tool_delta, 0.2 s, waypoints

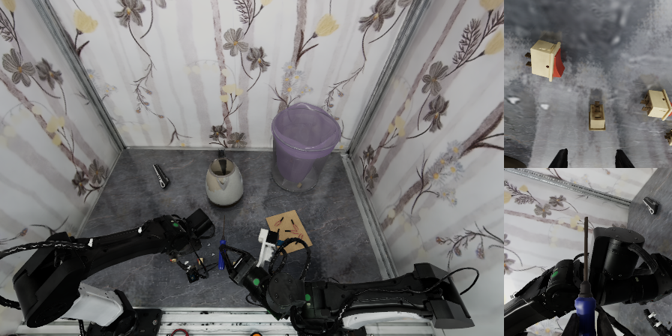R -55 586 233, -74 1 67, 18 97 18, 14. L -211 803 335, -13 94 32, -92 1 -39, 32. Camera 864, 2 76 65, 100 -2 0

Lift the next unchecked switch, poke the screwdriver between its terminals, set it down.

R500500500500500500486 L506506526497501500501
